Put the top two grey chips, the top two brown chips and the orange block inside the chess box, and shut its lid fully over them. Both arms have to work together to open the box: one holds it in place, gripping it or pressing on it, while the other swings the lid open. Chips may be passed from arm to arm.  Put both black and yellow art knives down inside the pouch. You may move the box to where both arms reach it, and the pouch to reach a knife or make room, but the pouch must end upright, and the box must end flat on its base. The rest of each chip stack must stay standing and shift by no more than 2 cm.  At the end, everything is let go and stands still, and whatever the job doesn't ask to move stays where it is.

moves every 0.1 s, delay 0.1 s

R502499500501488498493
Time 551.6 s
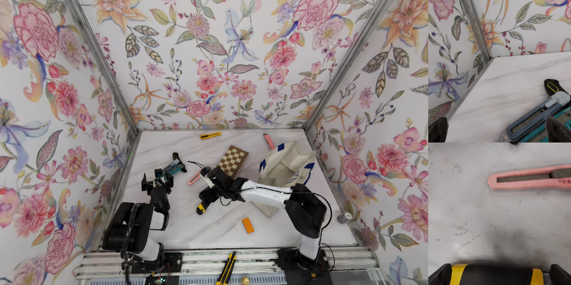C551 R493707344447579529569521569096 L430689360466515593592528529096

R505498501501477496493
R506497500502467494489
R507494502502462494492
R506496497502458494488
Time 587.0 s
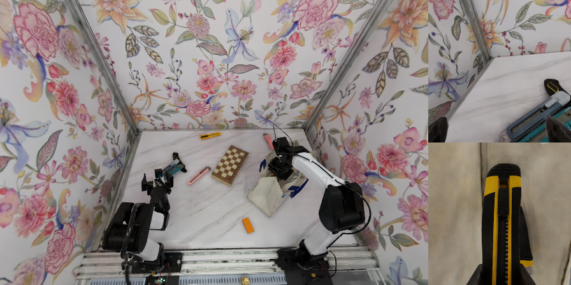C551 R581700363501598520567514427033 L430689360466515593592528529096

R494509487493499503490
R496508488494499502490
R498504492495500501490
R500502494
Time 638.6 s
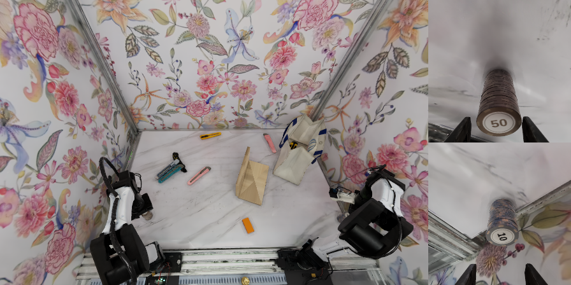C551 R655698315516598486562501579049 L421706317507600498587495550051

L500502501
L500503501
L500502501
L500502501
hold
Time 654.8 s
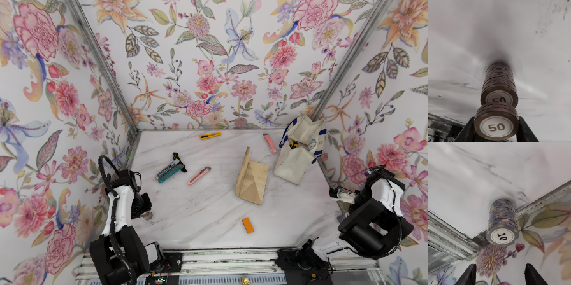C551 R655698315516598486562501579049 L422704316507600495587496548038

L498509505
L498509506
L498507505
L498505505
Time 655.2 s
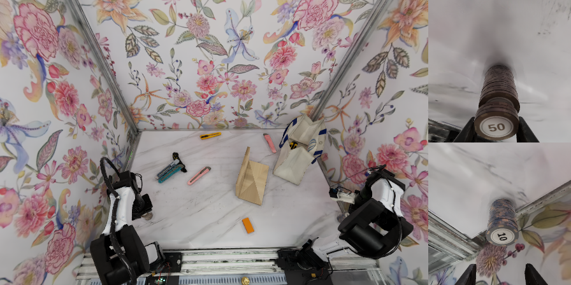C551 R655698315516598486562501579049 L422707316507600496587496548038

L498503505
L498502504
L498502504
L499502504
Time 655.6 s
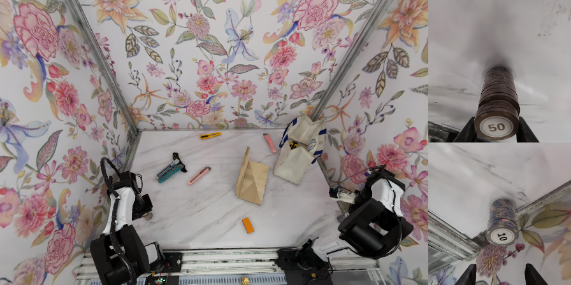C551 R655698315516598486562501579049 L422707316507600496587496548038

L499502503
L499502502
hold
hold
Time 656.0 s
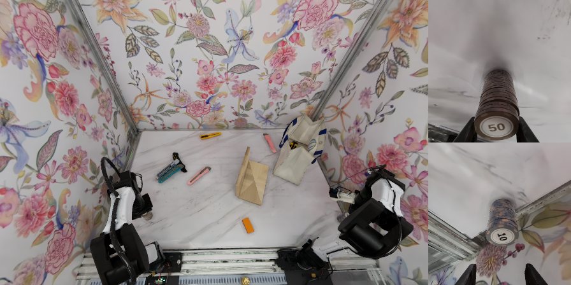C551 R655698315516598486562501579049 L421707317507600497587496548038

hold
hold
L500500500500500500514
L500500500500500500513
L500500500500500500509
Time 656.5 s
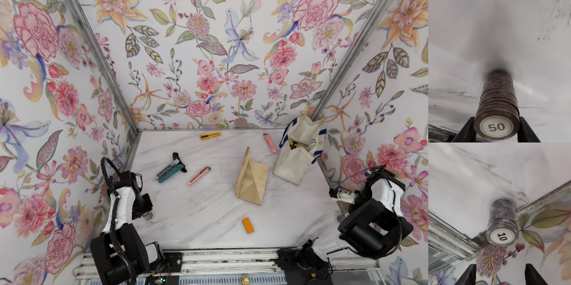C551 R655698315516598486562501579049 L421707317507600497587496548045

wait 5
L500499500
L500498500
L500498501
L500498501
L500498501
L500498501
L500498501
L500498501
L500498501
L500498501
L500498501
L500498501
L499497501
L499496501
L500497501
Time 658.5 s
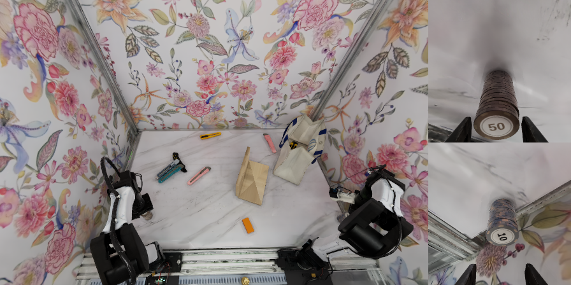C551 R655698315516598486562501579049 L421707317507600497587496548050

hold
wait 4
L500498500
L500495500
L500495500
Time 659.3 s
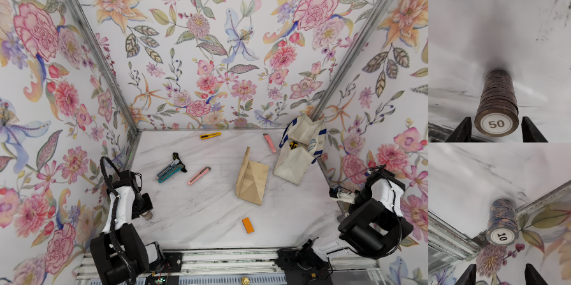C551 R655698315516598486562501579049 L421706317507600497587496548050

L500496500
L500502499
L500505499
L500506499
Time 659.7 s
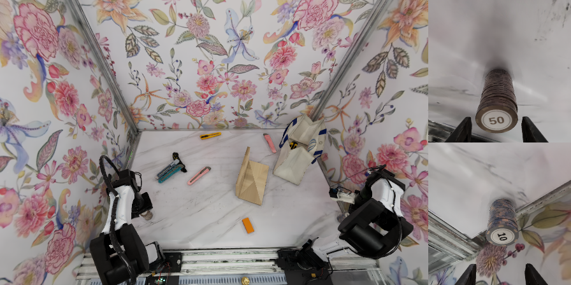C551 R655698315516598486562501579049 L421705317507600497587496548050

L500506499
L501506498
L501506498
L501506498
L501505498
L501503499
hold
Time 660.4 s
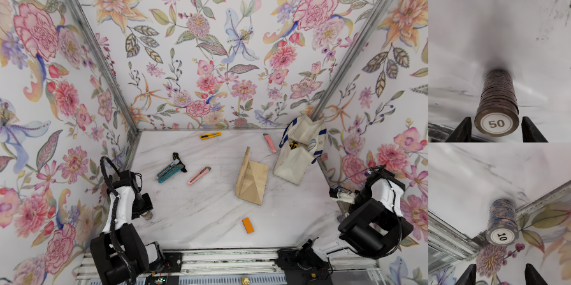C551 R655698315516598486562501579049 L421707317507600497587496549050

hold
hold
hold
L500500499500500500479
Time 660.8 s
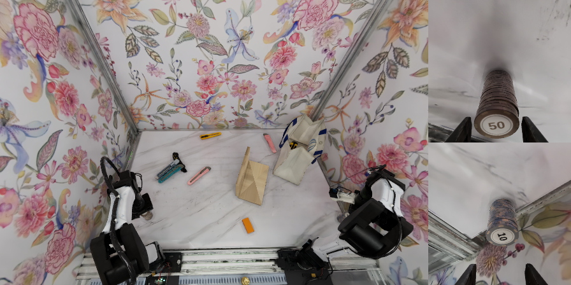C551 R655698315516598486562501579049 L421707317507600497587496549050

L500500499500500500479
L500500500500500500488
L500500500500500500491
L500500500500500500491
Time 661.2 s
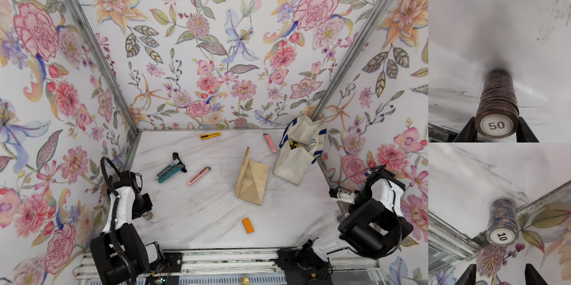C551 R655698315516598486562501579049 L421707317507600497587496549038

L500500500500500500491
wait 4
L500492500
L500484500
L499476501
L499469502
L499475502
L500484499
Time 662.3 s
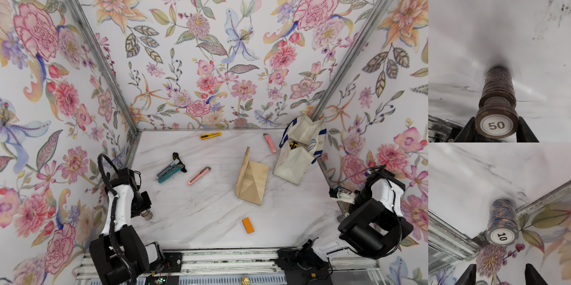C551 R655698315516598486562501579049 L421702318506600497587496549038

L501492497
L501494499
L500494501
L499493502
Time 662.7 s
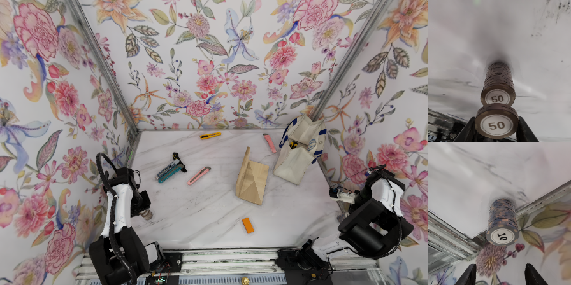C551 R655698315516598486562501579049 L421700317507600496587496549038

L499494502
L499495502
L500498501
hold
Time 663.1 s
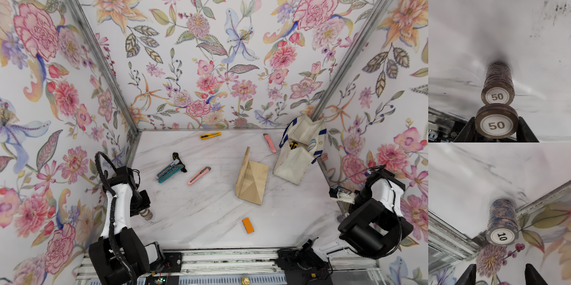C551 R655698315516598486562501579049 L421699317507600497587496549038

hold
hold
L514497502500503501490
L529494503500506501490
L541492503501508502490
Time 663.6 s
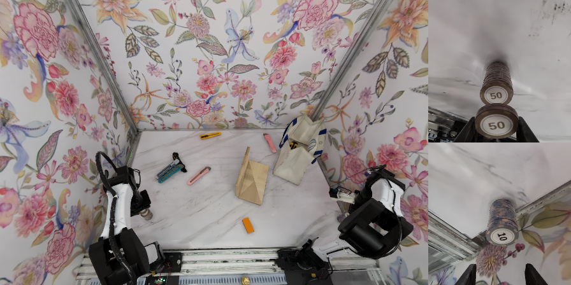C551 R655698315516598486562501579049 L425698318506600497589496545038

L529494501501504501490
L528496500500502501490
L530497500500502501490
L539496502500505502490
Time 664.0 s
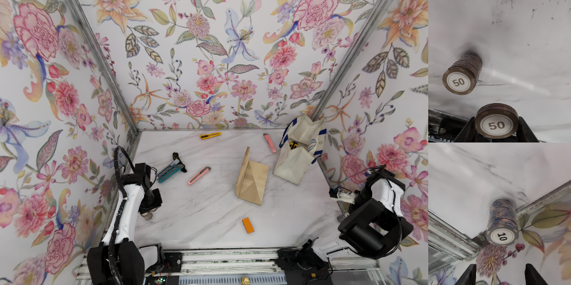C551 R655698315516598486562501579049 L435696319505600498593496537038

L527497502500502502490
L526497502501501502490
L528499502501501503490
L538500502501505503490
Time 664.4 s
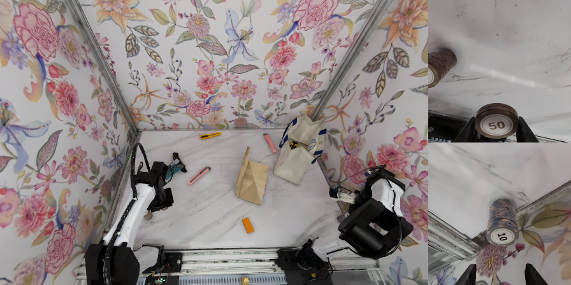C551 R655698315516598486562501579049 L447695321505600499596496528038

L526501503501502502490
L525502505501501503490
L528502506502501503490
L539502507503505503490
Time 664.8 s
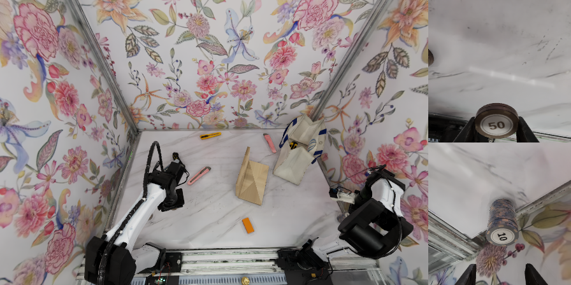C551 R655698315516598486562501579049 L458694321503600499598497521038

L528502506502502503490
L527503508503501503490
L529503509504502503490
L538503508505504504490
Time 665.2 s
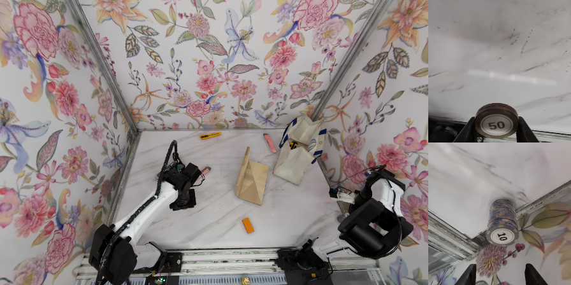C551 R655698315516598486562501579049 L470693321502600501599498513038

L529503507504503503490
L528503509505502503490
L530504510506502503490
L539504509507504503490
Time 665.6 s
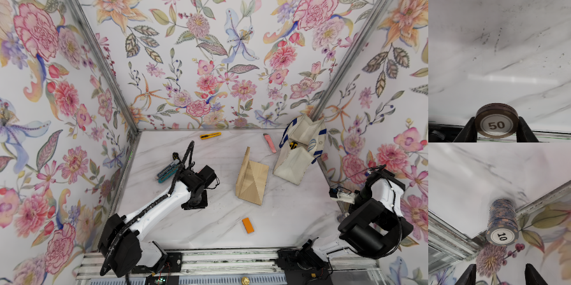C551 R655698315516598486562501579049 L481693322501600504600499505038

L530505508505503503490
L529505509506502503490
L531504510507502503490
L539505510507504503490
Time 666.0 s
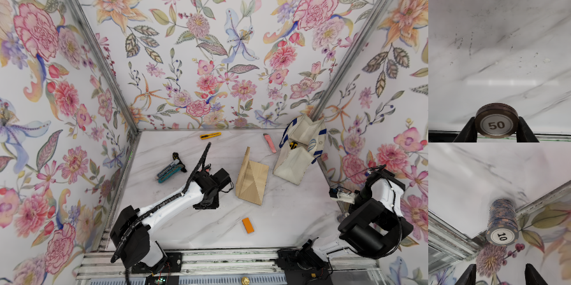C551 R655698315516598486562501579049 L493693323500600508600500499038

L530505508506503503490
L529506509506503503490
L531506510507503503490
L539506511508505503490
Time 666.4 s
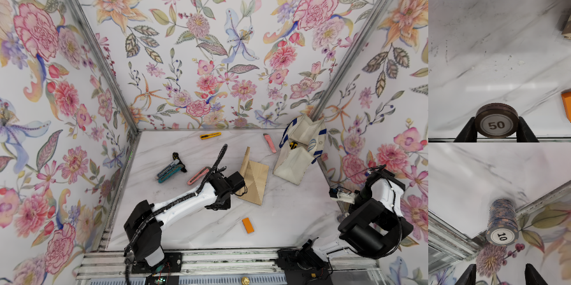C551 R655698315516598486562501579049 L505693325500599513600501492038

L528508508506504503490
L528509510506504503490
L531508511507504503490
L540508514508505503490
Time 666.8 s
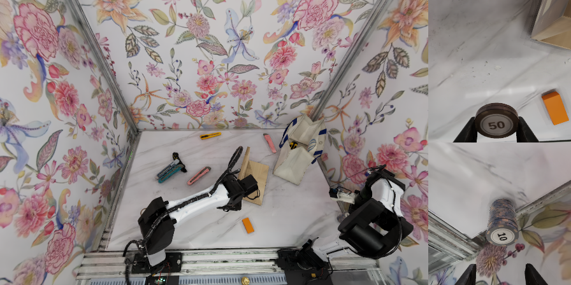C551 R655698315516598486562501579049 L516693326501598517599501486038

L529510510507504503490
L528512511506505503490
L529512515506505503490
L538513520507506503490
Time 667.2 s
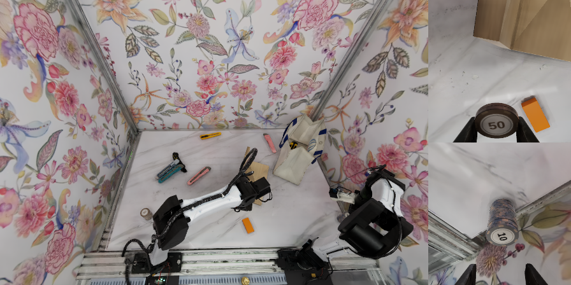C551 R655698315516598486562501579049 L529694328503597522598502480038

L527514516506506503490
L524516518505507503490
L525516523505508502490
L532516528505509501490
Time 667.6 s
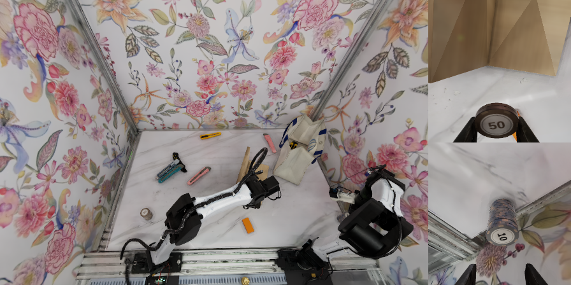C551 R655698315516598486562501579049 L538696332505597525597502474038

L524517525504507502490
L516518525503506501490
L511516525503505500490
L512514526502505499490
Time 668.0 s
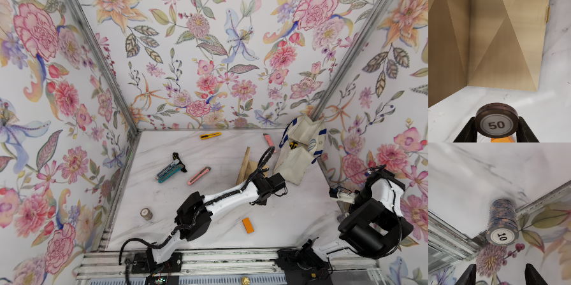C551 R655698315516598486562501579049 L546698337508596527595502468038

L513514524502505498490
L513515520501504499490
L510515516501504499490
L510515515501503499490
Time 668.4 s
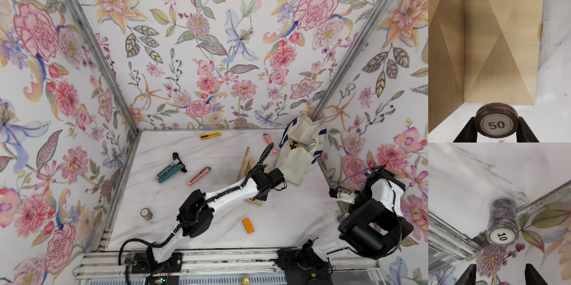C551 R655698315516598486562501579049 L549699342511595528593500464038

L508515515500503499490
L508515516
L508515516500503499490
L506514513
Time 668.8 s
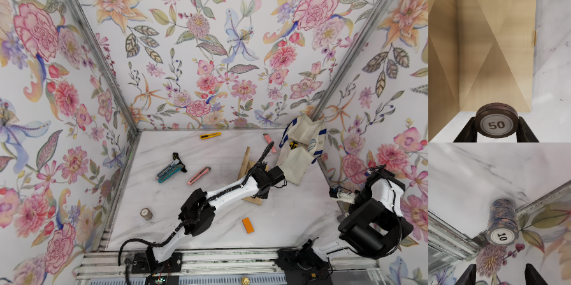C551 R655698315516598486562501579049 L551700345514595527592498462038

L504513510
L504513508
L503513508
L503513508
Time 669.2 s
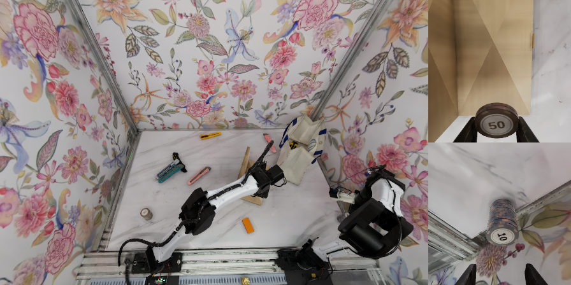C551 R655698315516598486562501579049 L551700345514595527592497460038

L503513508
L502512507
L501507505
L500501503
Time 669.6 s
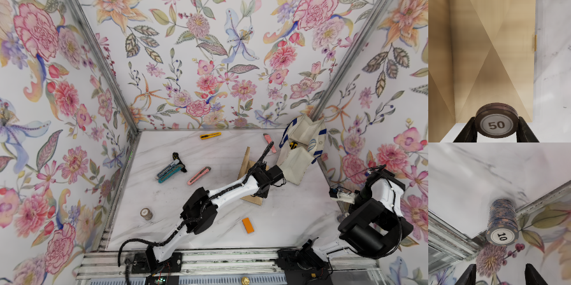C551 R655698315516598486562501579049 L552704347514595527592498460038

L500498501
L500498500
hold
L499498500
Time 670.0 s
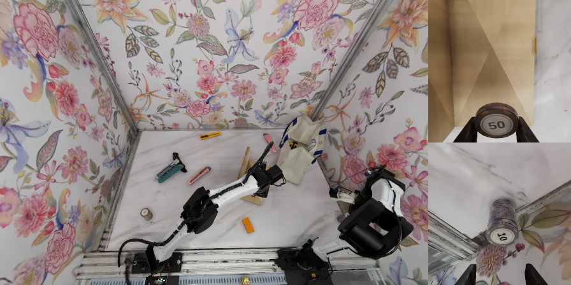C551 R655698315516598486562501579049 L552704348514595527592498460038

L499498500
L499498499
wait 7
L500510500
L500519500
L500523500
L501523501
L504518503
L505517503
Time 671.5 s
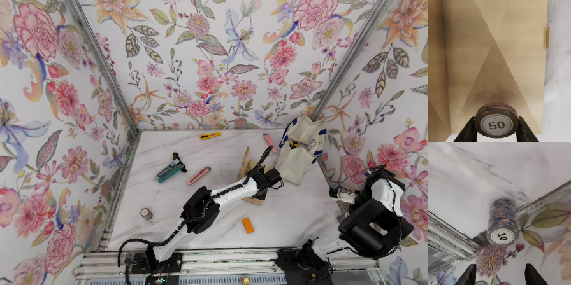C551 R655698315516598486562501579049 L551710347513596526592499460038

L504517502
L503516501
L502515501
L501517501
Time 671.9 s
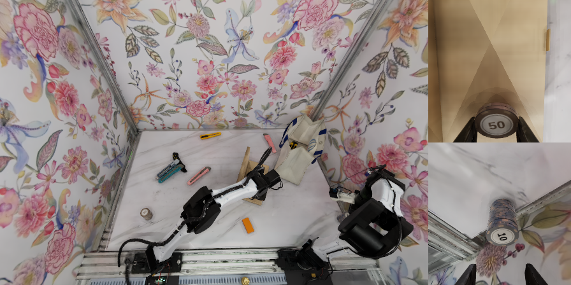C551 R655698315516598486562501579049 L552713348514595527592498460038

L500518500
L500519500
L500517500
L500514500
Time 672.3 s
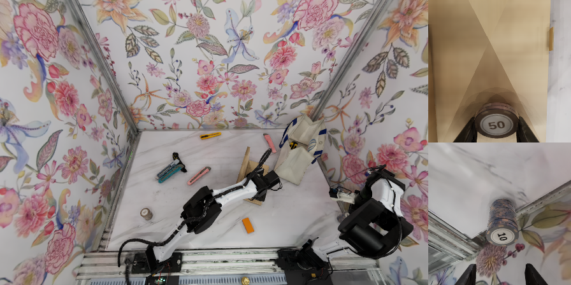C551 R655698315516598486562501579049 L552715348515595527592497460038

L500512500
L500513500
L499513499
L499513499
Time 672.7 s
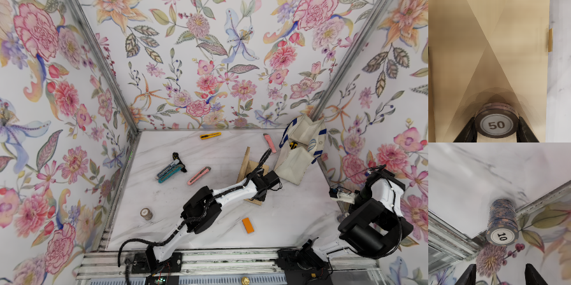C551 R655698315516598486562501579049 L553715348516595528591497460038

L499512499
L499510499
L499507499
L500503499
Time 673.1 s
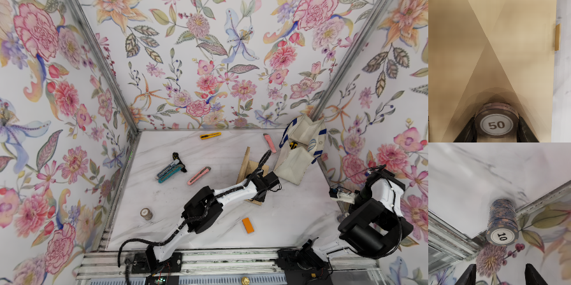C551 R655698315516598486562501579049 L552718348514595527592498460038

hold
hold
hold
R501509501 L501499500500500500514
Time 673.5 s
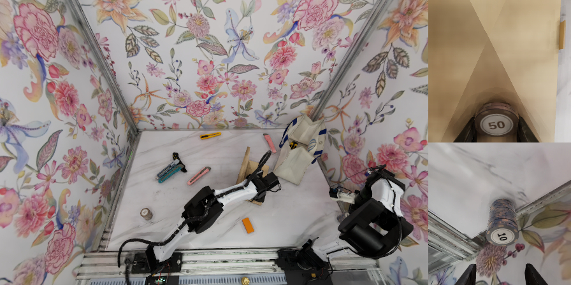C551 R655698315516598486562501579049 L552718348514595527592498460038

R502519502501501499500 L501499500500500500511
R502526502 L500499500500500500508
R502529502
R504524503 L500484499
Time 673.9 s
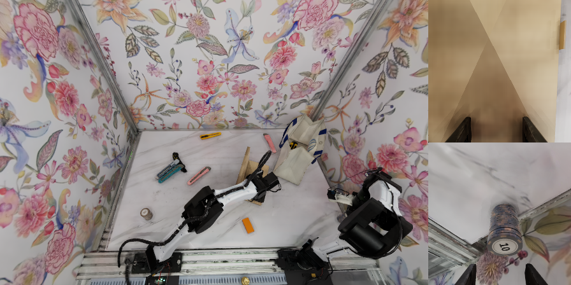C551 R654703315516598486562501579049 L552718348514595527592498460049

R505519504 L500469499
R504514504 L500462498
R503510503 L494459489500501502500
R502508501 L485462478499501505500
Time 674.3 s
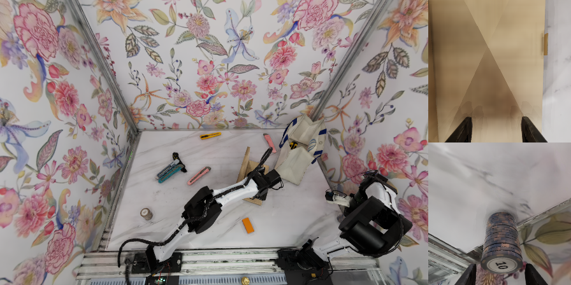C551 R655707316517598487562500579049 L553711348515595528592498460049

R501506501 L481465476499500506500
R500506500 L476458473499501504500
R500506500 L471454473500501502500
R500506500 L465456471499501503500
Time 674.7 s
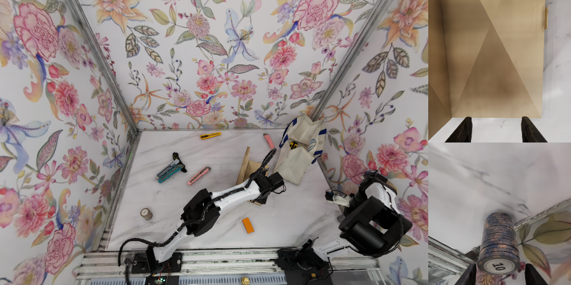C551 R656707316517598488562499579049 L549706340508596525590504457049

R499505499 L470465479
R499503499 L467472485498500503500
L460477488496501503500
L451477488494502504500
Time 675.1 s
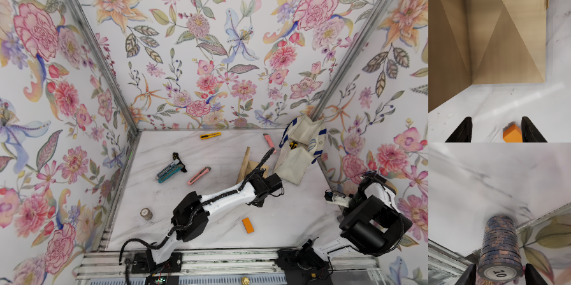C551 R655708316517598487562500578049 L542699335506597524590505457049

L461475493495502502500
L462474498495504500500
L459478499494505500500
L451481498493506501500
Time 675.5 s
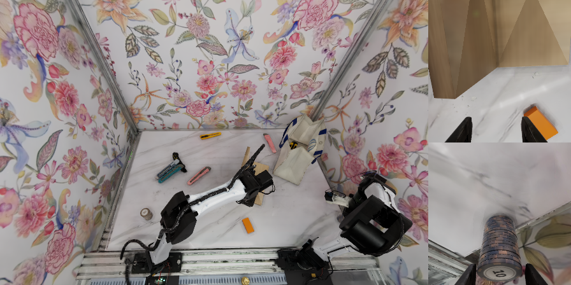C551 R655708316517598487562500578049 L529694334502598520589507455049

L461481498494506500500
L463480499494507498500
L462482500494508498500
L453484501493507499500
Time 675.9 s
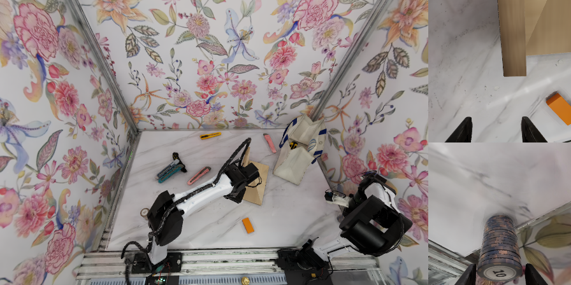C551 R656708316517598487562500578049 L519691336502599516588506453049

L462484500494506499500
L463484499495507498500
L462485498494509497500
L457486499494508498500
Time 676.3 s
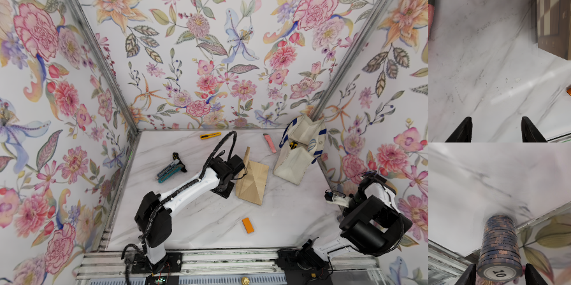C551 R656708316517598487562500578049 L507689339503599511586503450049

L463485499495507497500
L470486497496508497500
L475489495496508497500
L476490494496507497500
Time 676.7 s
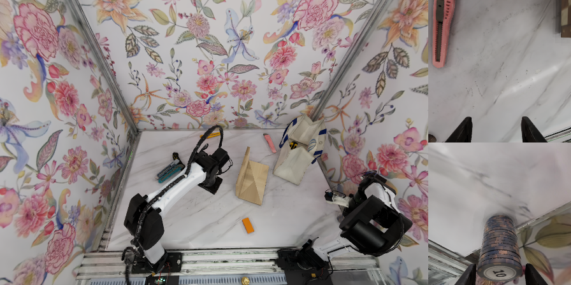C551 R656708316517598487562500578049 L496686342503600508584501446049

L478491494497506497500
L482491493497505497500
L485491493498504497500
L487491493498504497500
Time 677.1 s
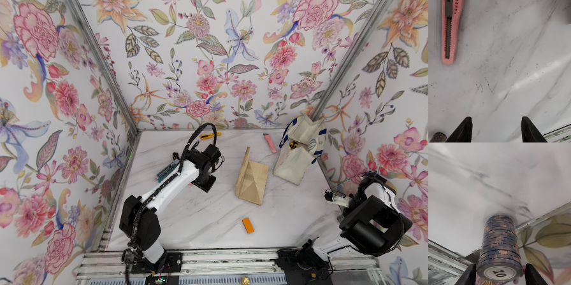C551 R656708316517598487562500578049 L490685343504600506583500444049

L488491493498503496500
L488491492498503496500
L488491492498503496500
L491492491498503497500
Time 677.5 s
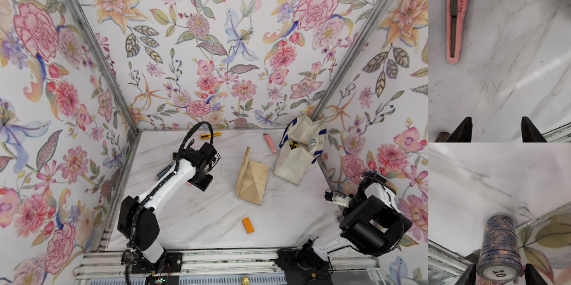C551 R656708316517598487562500578049 L487685344505600505582499443049

L494492491498502497500
L496493491498502497500
L497492491499502497500
L497492492499501497500
